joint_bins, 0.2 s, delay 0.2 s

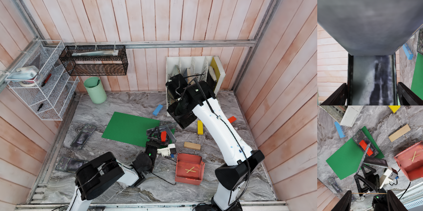R joints 26 101 121 -92 3 81, 319 -159 294, 28 9 -95, -78 -55 -28, 51. L joints -58 126 52 83 -38 103, 354 -67 147, 94 -33 12, 16 9 -98, 75. Camera -77 -55 889, 63 -4 -78, -9 -100 -2

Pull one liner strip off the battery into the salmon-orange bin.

127 128 128 128 128 127 115 128 128 128 127 128 128 163
